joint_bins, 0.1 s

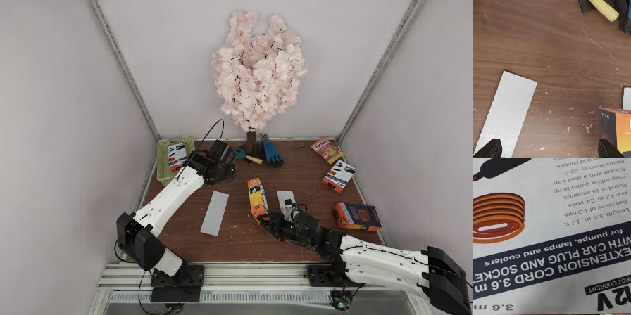R joints 60 53 20 10 0 87, 163 -23 161, 46 80 -39, -15 -36 -92, 39. L joints -33 87 86 -62 -6 -40, 320 126 229, 44 -15 -89, 11 -97 22, 77. Camera -120 59 887, 64 2 -77, 0 -100 -2

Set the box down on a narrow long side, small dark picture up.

128 128 128 128 128 128 99 120 123 127 125 127 121 215
